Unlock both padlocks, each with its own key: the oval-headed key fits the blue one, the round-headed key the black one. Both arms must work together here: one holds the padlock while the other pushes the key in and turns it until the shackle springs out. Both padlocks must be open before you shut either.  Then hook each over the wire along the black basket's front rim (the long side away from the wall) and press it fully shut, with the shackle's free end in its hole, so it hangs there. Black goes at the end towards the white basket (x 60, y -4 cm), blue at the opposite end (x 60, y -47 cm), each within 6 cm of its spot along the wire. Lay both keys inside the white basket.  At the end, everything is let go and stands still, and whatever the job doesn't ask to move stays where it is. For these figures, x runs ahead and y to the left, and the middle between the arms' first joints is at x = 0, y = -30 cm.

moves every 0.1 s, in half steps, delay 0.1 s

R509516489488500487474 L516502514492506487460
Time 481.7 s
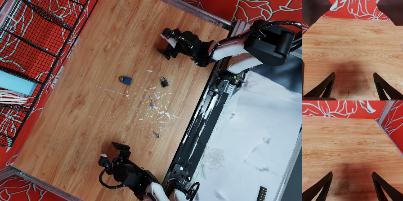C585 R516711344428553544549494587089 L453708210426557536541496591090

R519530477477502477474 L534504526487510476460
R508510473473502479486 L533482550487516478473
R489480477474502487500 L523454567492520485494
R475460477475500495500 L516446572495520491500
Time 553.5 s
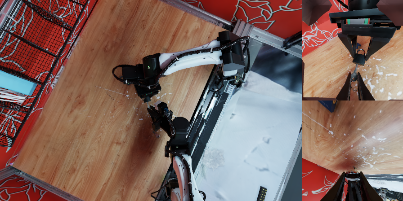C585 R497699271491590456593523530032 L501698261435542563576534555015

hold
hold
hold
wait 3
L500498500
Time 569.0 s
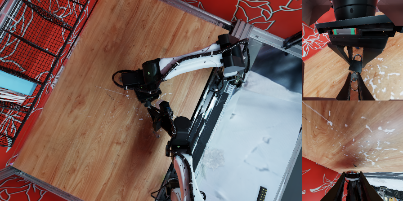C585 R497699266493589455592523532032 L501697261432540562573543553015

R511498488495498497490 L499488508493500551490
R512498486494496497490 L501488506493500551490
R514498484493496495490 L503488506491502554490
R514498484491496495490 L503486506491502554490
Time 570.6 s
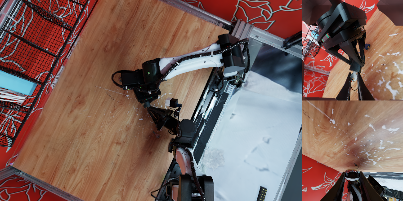C585 R497698265492588453591525532032 L501697260421521557552572545015

R513508504 L506496515534504439490
R513508504 L506496515534504439490
R513508504 L506496513532504439490
R513508504 L508494513529504448490
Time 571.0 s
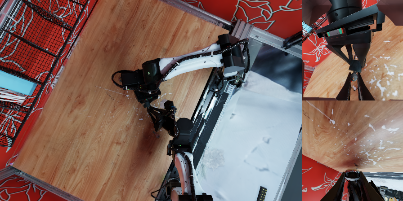C585 R497698265492588454592525531032 L500696260427533560567554551015

R512506502 L508494513524502454490
R504506512506500499490 L505496509515494476508
R495504523510502503490 L501496506505486491500
R488504530513504506490 L498496498495490495500
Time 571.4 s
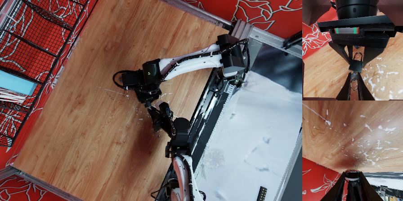C585 R498699266493589454592523531032 L501698260434542563575538554015

R485504536517504508490 L491500493489492491500
R479504541517506508490 L490502489492500489500
R478504545517508510490 L492506489496506486500
R477504550517508510490 L492504489501500496500
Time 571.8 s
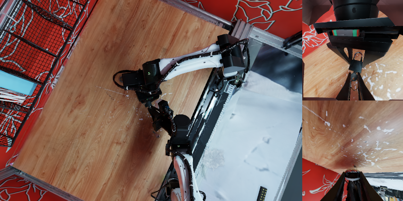C585 R498700266494589455592522531032 L502698260436547561577537552015

R475504552517510510490 L492504489505492507500
R475504556517510510490 L494502489502484512500
R475504556516510510490 L490500487498478516500
R474502558516510510490 L490502487495484509500
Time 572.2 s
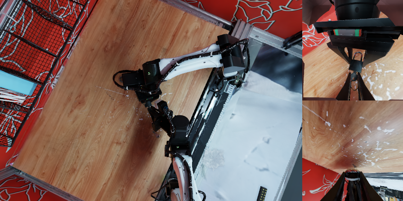C585 R498700266494589455592522531032 L502698260436547561577537552015

R470500563516512510490 L486500488494492499500
R469500565516512512490 L486500488497498494500
R468500563516512512490 L488502489503506492500
R468500563516512512490 L490502489506500499500
